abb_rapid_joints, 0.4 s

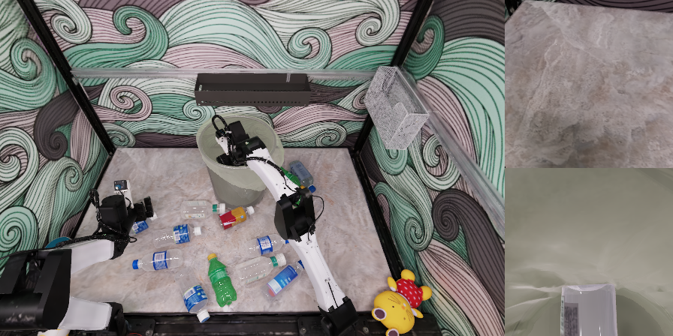R joints 29 150 149 -53 -5 -7, 550 14 131, 49 36 -80, 61 -79 2, 69. L joints 3 82 26 28 -7 -3, 384 335 112, 88 15 -46, 16 -99 -1, 94. Camera -128 -64 881, 65 -1 -76, -1 -100 1
T_ROB_R: MoveAbsJ [29.1,149.7,149.1,-53.4,-4.6,-7.2], vmax, fine, tool0;
T_ROB_R: g_MoveTo 69.5;
T_ROB_L: MoveAbsJ [2.6,82.4,26.3,28.3,-7.3,-3.4], vmax, fine, tool0;
T_ROB_L: g_MoveTo 94.2;

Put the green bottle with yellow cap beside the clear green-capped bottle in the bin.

T_ROB_R: MoveAbsJ [28.7,146.7,149.8,-49.3,-8.1,-10.2], vmax, fine, tool0;
T_ROB_R: g_MoveTo 70.1;
